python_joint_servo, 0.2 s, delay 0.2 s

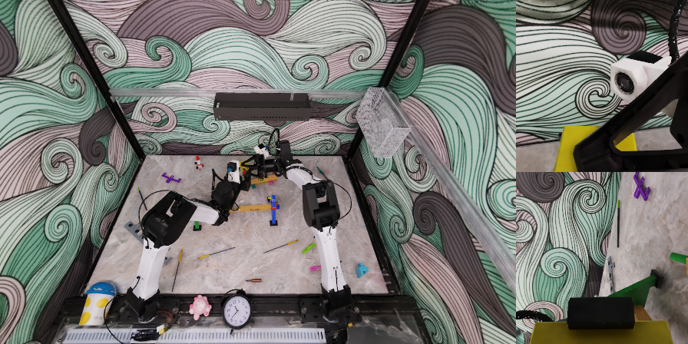R joints 15 139 111 -9 -70 46, 509 -7 170, 3 98 -20, 17 -20 -96, 64. L joints -34 128 67 64 -15 -6, 506 -1 170, 93 -35 6, -36 -93 13, 53. Camera -134 -53 896, 65 -1 -76, 0 -100 1
right.servo_j([0.259, 2.423, 1.937, -0.149, -1.227, 0.795])
right.gripper.move(0.064)
left.servo_j([-0.600, 2.234, 1.173, 1.115, -0.256, -0.111])
left.gripper.move(0.053)

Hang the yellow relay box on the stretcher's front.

right.gripper.move(0.023)
left.servo_j([-0.599, 2.235, 1.175, 1.115, -0.256, -0.111])
left.gripper.move(0.000)
